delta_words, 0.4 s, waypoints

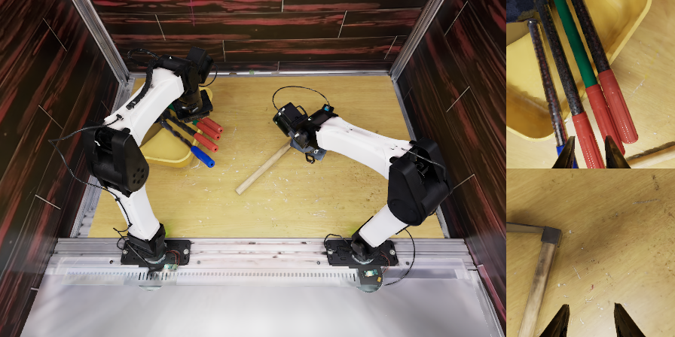R 177 706 471, 32 82 48, 84 -1 -54, 39. L -189 654 543, -10 96 27, 92 -2 39, 27. Camera 829, -2 88 48, 100 2 0

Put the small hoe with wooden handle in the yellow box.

R right 68 up 23 near 28 tipnear 1 ccw 14 open 1 L right 85 down 7 near 9 tipaway 6 cw 22 tipright 1 close 1
